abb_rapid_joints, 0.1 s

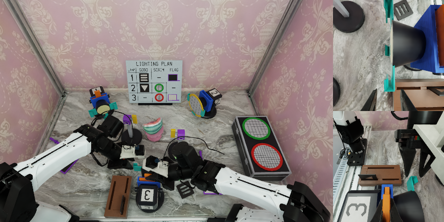R joints 52 67 36 -2 -30 -18, 146 14 167, 5 86 -50, 100 -6 -1, 8. L joints -29 84 61 -53 27 60, 215 92 127, -4 -50 -86, -100 5 1, 33. Camera -127 -39 879, 63 -1 -77, -1 -100 1
T_ROB_R: MoveAbsJ [51.7,67.4,36.2,-2.3,-30.1,-18.0], vmax, fine, tool0;
T_ROB_R: g_MoveTo 7.8;
T_ROB_L: MoveAbsJ [-29.5,83.7,60.7,-52.6,27.1,59.7], vmax, fine, tool0;
T_ROB_L: g_MoveTo 32.5;

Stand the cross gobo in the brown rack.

T_ROB_R: MoveAbsJ [51.7,67.5,37.6,-4.1,-30.3,-18.0], vmax, fine, tool0;
T_ROB_R: g_MoveTo 0.0;
T_ROB_L: g_MoveTo 31.8;
